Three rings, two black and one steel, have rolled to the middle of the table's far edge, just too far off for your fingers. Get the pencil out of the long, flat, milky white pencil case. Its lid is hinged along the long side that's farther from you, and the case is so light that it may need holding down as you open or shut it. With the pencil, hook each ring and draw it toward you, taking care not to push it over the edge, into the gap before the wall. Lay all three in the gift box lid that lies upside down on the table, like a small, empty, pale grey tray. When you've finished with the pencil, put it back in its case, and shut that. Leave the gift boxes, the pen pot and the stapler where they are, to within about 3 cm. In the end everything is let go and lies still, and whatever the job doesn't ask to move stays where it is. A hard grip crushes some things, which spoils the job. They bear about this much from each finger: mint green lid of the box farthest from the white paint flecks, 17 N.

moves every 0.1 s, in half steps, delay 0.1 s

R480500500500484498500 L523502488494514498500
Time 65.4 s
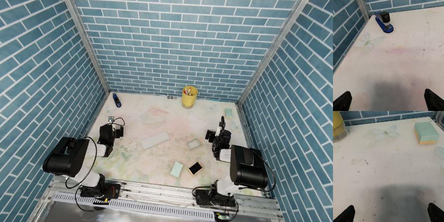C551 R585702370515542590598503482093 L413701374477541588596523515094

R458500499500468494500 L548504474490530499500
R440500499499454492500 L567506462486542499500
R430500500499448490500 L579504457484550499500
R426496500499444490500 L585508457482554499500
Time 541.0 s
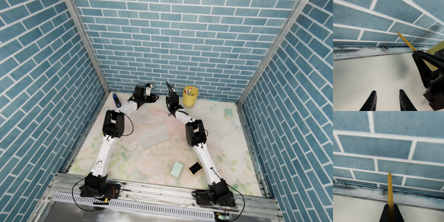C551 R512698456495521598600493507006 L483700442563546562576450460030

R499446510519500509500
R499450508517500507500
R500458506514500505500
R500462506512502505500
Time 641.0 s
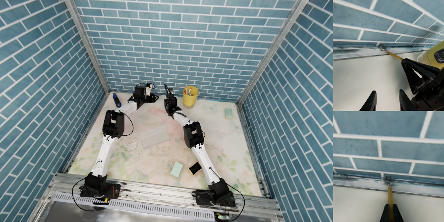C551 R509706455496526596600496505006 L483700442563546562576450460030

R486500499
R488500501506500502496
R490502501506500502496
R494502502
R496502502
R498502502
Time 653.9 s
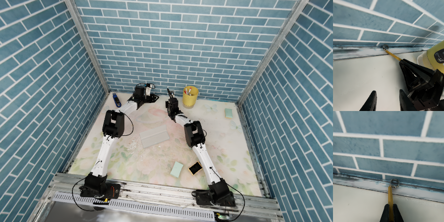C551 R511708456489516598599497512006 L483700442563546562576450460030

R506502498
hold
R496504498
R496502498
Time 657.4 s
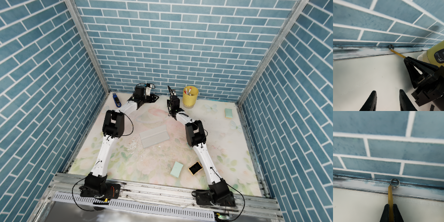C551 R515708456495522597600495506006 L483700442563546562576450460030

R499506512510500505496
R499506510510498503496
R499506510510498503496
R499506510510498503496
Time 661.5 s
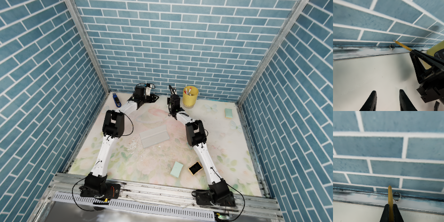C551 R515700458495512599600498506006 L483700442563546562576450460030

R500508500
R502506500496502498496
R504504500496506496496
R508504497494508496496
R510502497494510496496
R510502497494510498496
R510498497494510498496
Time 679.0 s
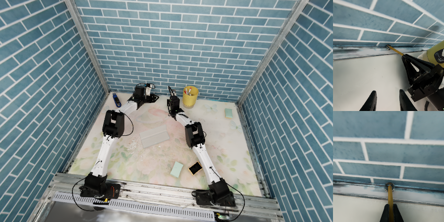C551 R515708459496518598600497505006 L483700442563546562576450460030

R504510500
R504508500
R504508500
R504508500
R504508500
R504508500
R504508500
R504508500
R504508500
R504506500
R504504500
R504500500
R504498500
R504496500500500500496
R504494502
R504492502
R504490502
R504488502
R504486502
R504484500
R504482500502500500496
R504480500
R504478500
R504476500
R504474500
R504470500504500500496
R504468500
R504466500
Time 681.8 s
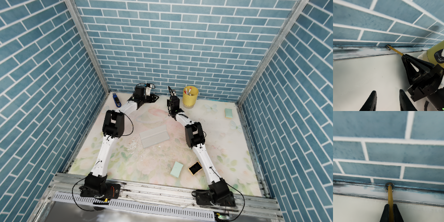C551 R515708459496518598600497505006 L483700442563546562576450460030

R506464500
R504464500
R504464500
R504464500
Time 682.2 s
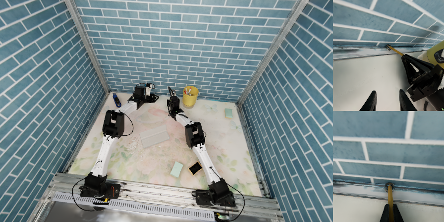C551 R515708459496517598600497505006 L483700442563546562576450460030

R504464500
R504464500
R504464500
R504464500
R504464500
R504464500
R504464500
R504464500
R504464500
R504464500
R506464500
R504464500
R504464500
R498466500
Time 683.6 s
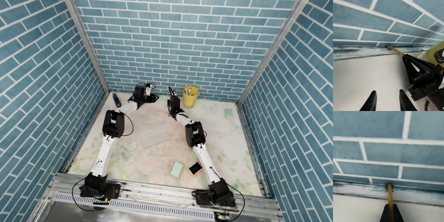C551 R516708459496518598600497505006 L483700442563546562576450460030

R496466500
R492468501506498502496
R488470501508498503496
R488470503508498503496
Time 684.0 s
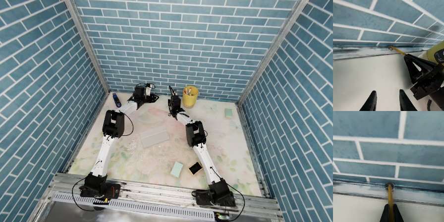C551 R517708458497520598600496504006 L483700442563546562576450460030

R488470503508498503496
R490470505508498503496
R492472505508498503496
R494472504508500503496
R496472504508500503496
R498474504508500503496
R498476504506500504496
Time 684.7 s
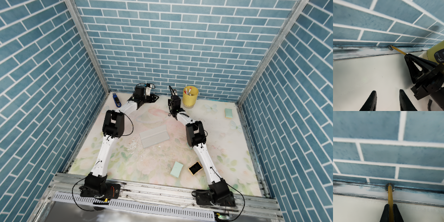C551 R517707458497519598600496504006 L483700442563546562576450460030

R498486504
R498496502
hold
hold
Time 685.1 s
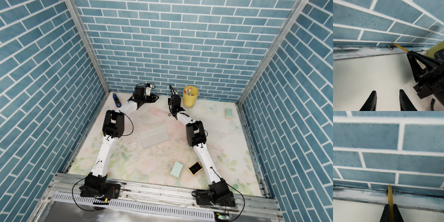C551 R517704459496517598600496504006 L483700442563546562576450460030

R500502500498500500496
R500502498496500500496
R500506498492500501496
R500510500490500501496
R500514500488500501496
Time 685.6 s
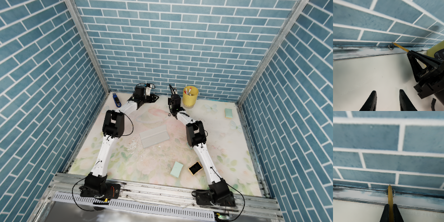C551 R517704459496518598600496504006 L483700442563546562576450460030

R500524500488500501496
R500534500490500501496
R500544498494500500496
R500550498
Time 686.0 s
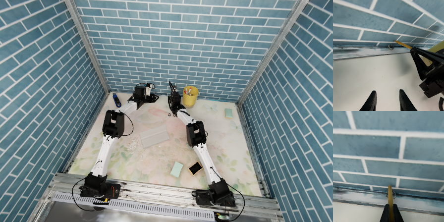C551 R516700459496521598600497505006 L483700442563546562576450460030

R500554498
R500554498
R500554498
R500554498
R502552498
R500552498
R502550498
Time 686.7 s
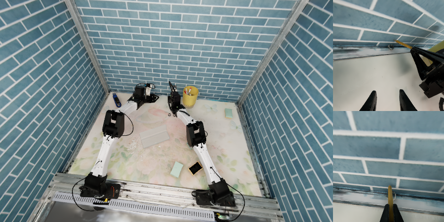C551 R516700459496521598600497504006 L483700442563546562576450460030

R498550496494498498496
R498550496492498499496
R498550496492498499496
R498550496492498499496
R500550496492498499496
R498550496492498499496
R500550496492498499496
R500550496492498499496
R500500500500500500496
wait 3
R500504496498498500496
R499504492496496500496
R499510490494496500496
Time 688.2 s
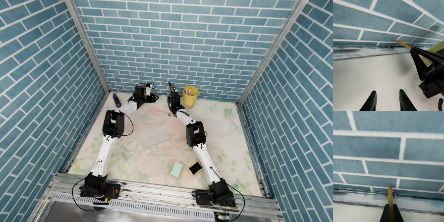C551 R516700459497520598600497503006 L483700442563546562576450460030

R497512486492496499496
R499510488492498499496
R499502490492500499496
R500488494
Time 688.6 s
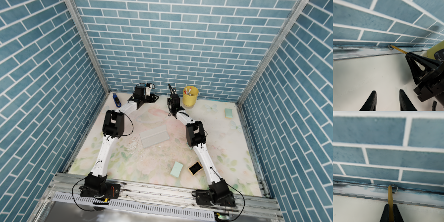C551 R515705458495522597600496506006 L483700442563546562576450460030

R500492494
R502496496
R502496496
R502500496
R502504496
R502506498
R502508498
R502510496
R502516496494500498496
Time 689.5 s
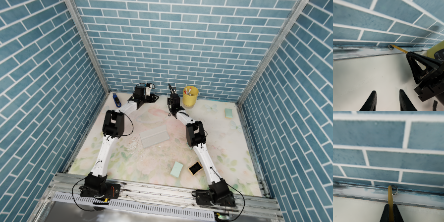C551 R515704458495521598600497505006 L483700442563546562576450460030

R502520494492500499496
R502522494492500499496
R502522494492500499496
R502522494492500499496
R502522494492500497496
R502522494492500497496
R502522494492500497496
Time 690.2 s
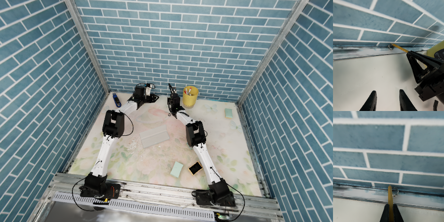C551 R515703459495520598600498505006 L483700442563546562576450460030

R504520494494500496496
R502516496
R502506498
hold
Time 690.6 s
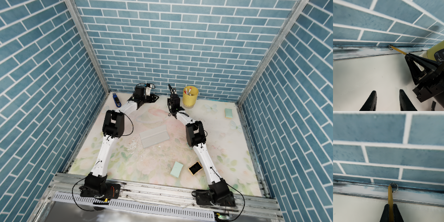C551 R515706458495522597600497505006 L483700442563546562576450460030

hold
hold
hold
hold
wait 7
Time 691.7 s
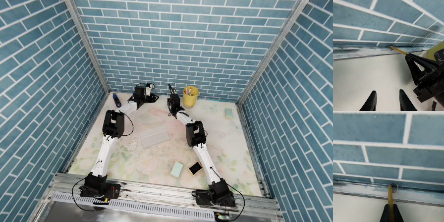C551 R515706458495523597600497505006 L483700442563546562576450460030

hold
R502502498
R504500498498502500496
R506500500
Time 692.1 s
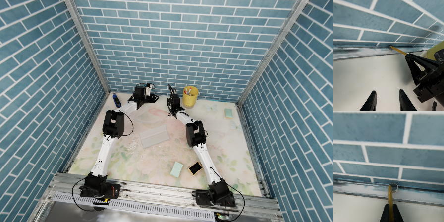C551 R515706458495523597600497506006 L483700442563546562576450460030

R508502501500504502496
R510504501
R512506501500506502496
R512508503
R512510503
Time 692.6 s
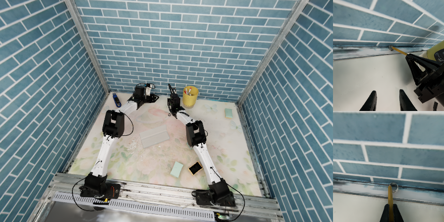C551 R515705458495524597600496506006 L483700442563546562576450460030

R510510503
R510508503
R510510503
R510510503
R510510503
R510508503
R508508503
R504502504
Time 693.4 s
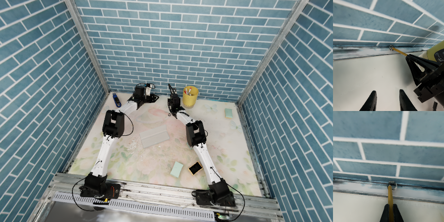C551 R516706457497525597600496504006 L483700442563546562576450460030

R500500506
R500498504
R500498504
hold
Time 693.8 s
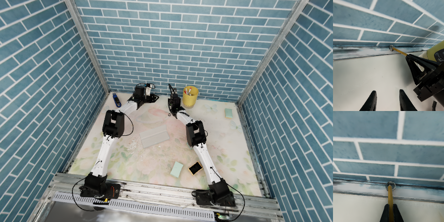C551 R517707458498525597600497503006 L483700442563546562576450460030

hold
R496498502
hold
R496498500
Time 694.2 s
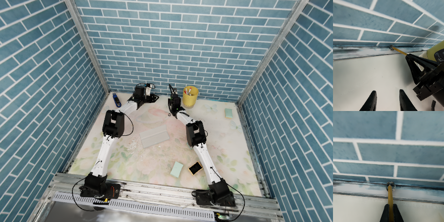C551 R517707458498524597600497503006 L483700442563546562576450460030

R496498500
hold
R498502500
R498506500
R498508500
R498508502
R498510502
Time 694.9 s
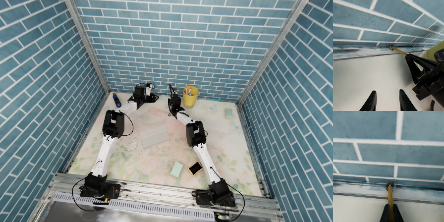C551 R517707458498523597600497503006 L483700442563546562576450460030

R498510502
R498506502
R500506502
R500506500
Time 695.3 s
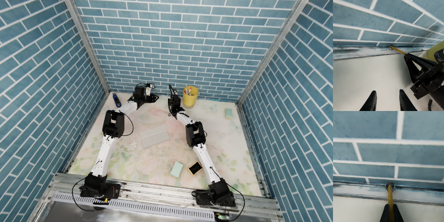C551 R517708459498522598600498502006 L483700442563546562576450460030

R500506500
R500506500
R500506502
R500506502
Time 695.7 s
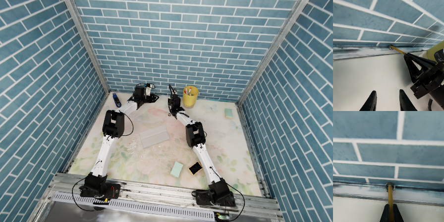C551 R517707459498523597600497502006 L483700442563546562576450460030

R500506500
R500506500
R500506500
R502506500
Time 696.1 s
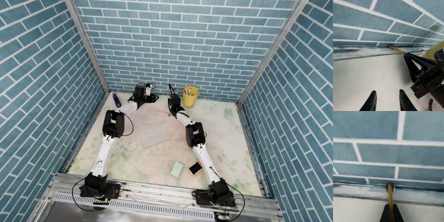C551 R517707459498524597600497503006 L483700442563546562576450460030

R502506500
R502506500
R502506500
R502506500
R502506500
R502506500
R502506500
R502506500
R502506502
R502506502502500498496
R502504504
R502502504
R502502504504500500496
R504500504
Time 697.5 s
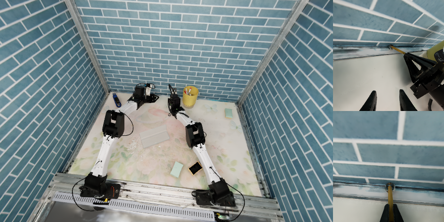C551 R517707459499523597600497502006 L483700442563546562576450460030

R504498504506500500496
R502496506506500500496
R504494506506498500496
R504492506508498499496
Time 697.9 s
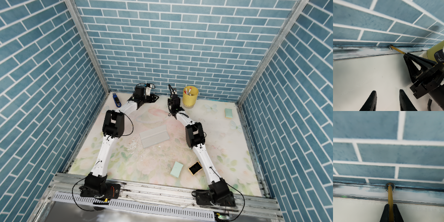C551 R517707459499523597600497502006 L483700442563546562576450460030

R504490504508498499496
R504488504508498499496
R504486506506498500496
R506486505
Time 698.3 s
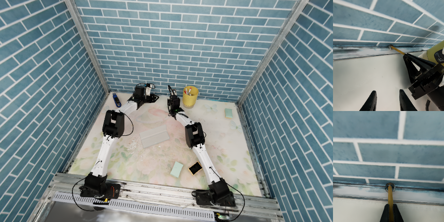C551 R516708459500520598600496501005 L483700442563546562576450460030

R506486505
R506486505
R506486505
R506486505
R506486505
R506486505
R506486505
R506486505
R506486505
R506486505
R506488505
R506484505
R506482505506496502496
R506480504506496502496
R506478504508496501496
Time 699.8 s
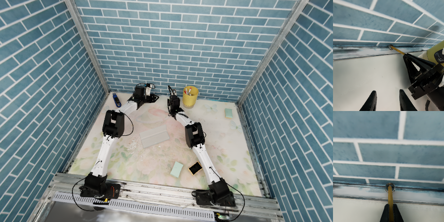C551 R516708459500520598600496501006 L483700442563546562576450460030

R506474504506496502496
R506472504506496500496
R506470504504496500496
R506470504
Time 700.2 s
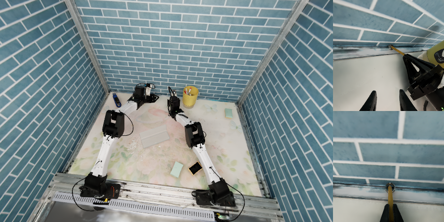C551 R516708459500517599600497501006 L483700442563546562576450460030

R506470505
R506470505
R506470505
R506470505
R506470505
R506470505
R506468505
R506470505
R506470505
R506470505
R506470505
R506470505
R506470505
R506472505
R506472505
R506472505
R506472505498496498496
R506472505
R506470505496496498496
R507466507
R507464507496498498496
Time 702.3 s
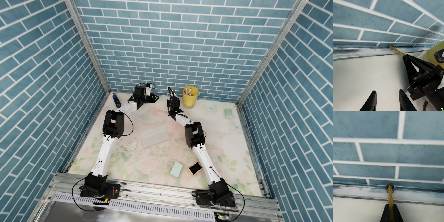C551 R516708459500516599600496501006 L483700442563546562576450460030

R507462507
R506460505498498498496
R506460505
R504456506
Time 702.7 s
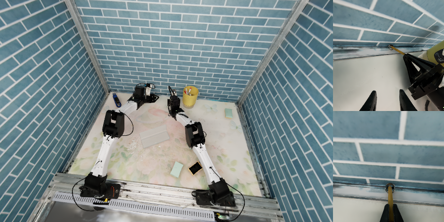C551 R516708459499519598600496502006 L483700442563546562576450460030

R506458505
R506458505
R506458505
R504458506
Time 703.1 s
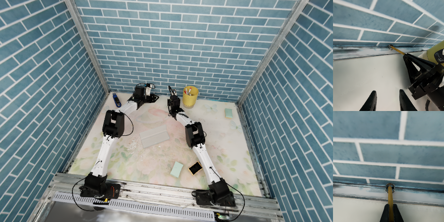C551 R516708459499519598600496502006 L483700442563546562576450460030

R504460506
R504460506
R502462504
R502464504506502502496
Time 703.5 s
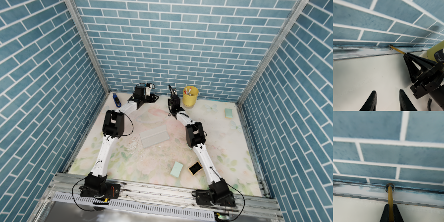C551 R517707459497522598600495504006 L483700442563546562576450460030

R502464504506502502496
R502466504506502502496
R502466504506502502496
R500468504506502502496
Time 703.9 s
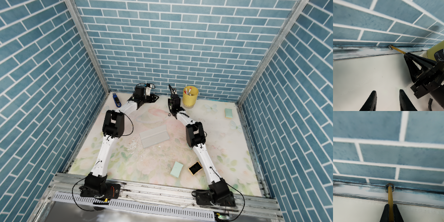C551 R517707459497522597600495504006 L483700442563546562576450460030

R500470504506502502496
R500474504506502502496
R498478502506502502496
R498482502506502502496
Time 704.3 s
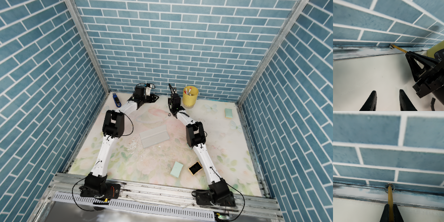C551 R517706459497522597600495504006 L483700442563546562576450460030

R498482504506502502496
R500484504506502502496
R498484504506502502496
R498496500
hold
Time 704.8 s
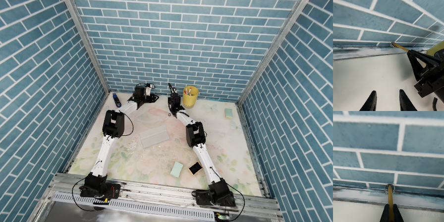C551 R517704459499521598600494502006 L483700442563546562576450460030

hold
R500498504
R500498504
R500498504504496504496
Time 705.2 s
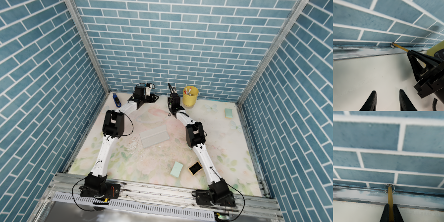C551 R517704459500521598600494502006 L483700442563546562576450460030

R500496504504496504496
R500498504
R500498504
R500498504
R500490504506496504496
R500482502506496505496
R500480502508496505496
R502480504510496505496
R502490502508496505496
R502492502510498505496
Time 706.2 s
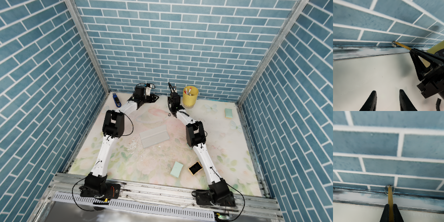C551 R517701459499520598600495502006 L483700442563546562576450460030

R502488502512498505496
R502484502512498503496
R502480502514498503496
R502476502514498503496
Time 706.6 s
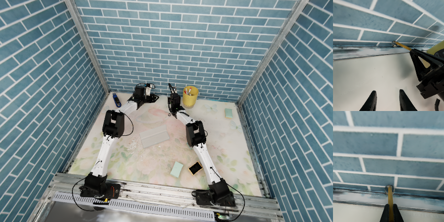C551 R517701459499517598600495502006 L483700442563546562576450460030

R502472502516498503496
R500470500516498503496
R500466500518498503496
R502464500518498503496
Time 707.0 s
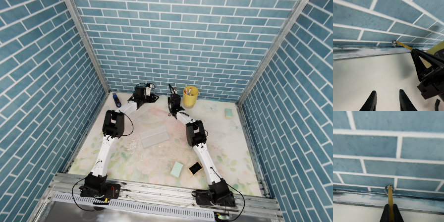C551 R517700459499514599600495502006 L483700442563546562576450460030

R500472498516498503496
R500480496514498501496
R500478496516496501496
R500474496516496501496
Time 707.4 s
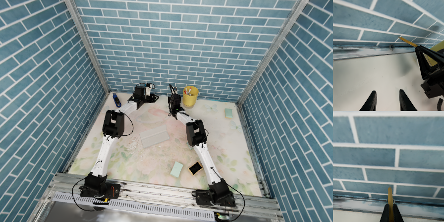C551 R517697458499508600600496501006 L483700442563546562576450460030

R498472496516496501496
R498474496514496501496
R498472496516498503496
R498470496516498503496
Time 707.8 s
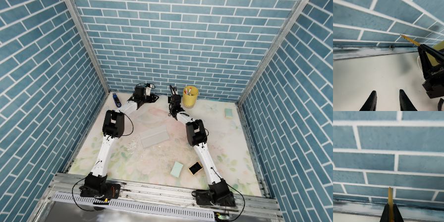C551 R517695458499503600600495501006 L483700442563546562576450460030

R498468496518496503496
R498464496518496503496
R498460494518496503496
R498460496518496503496
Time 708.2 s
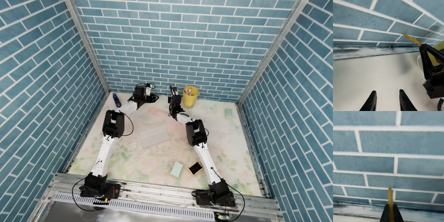C551 R517694458499499600600495501006 L483700442563546562576450460030

R498464496516496503496
R496474496512496501496
R498476496512496501496
R498476498510496501496
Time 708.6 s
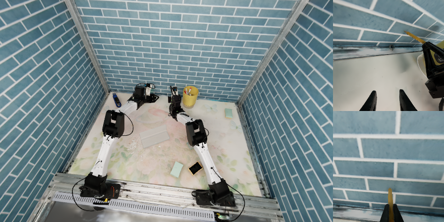C551 R517692457499496600600495501006 L483700442563546562576450460030

R498478498510496503496
R498480498508496503496
R496480498508496501496
R496486498
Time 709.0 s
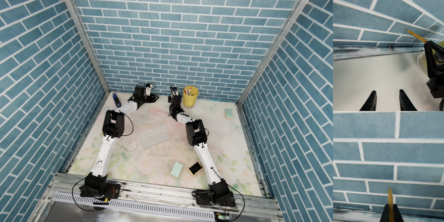C551 R517691457499493600600496501006 L483700442563546562576450460030

R496490498
R496492498
R498496500
R498510500
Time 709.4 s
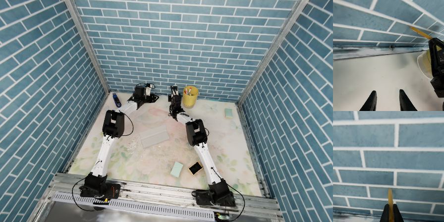C551 R517687457498489599600497501006 L483700442563546562576450460030

R498524500494500498496
R500532500492500499496
R500532500490500499496
R498530498490500499496
R498530494490500497496
R497534490488500497496
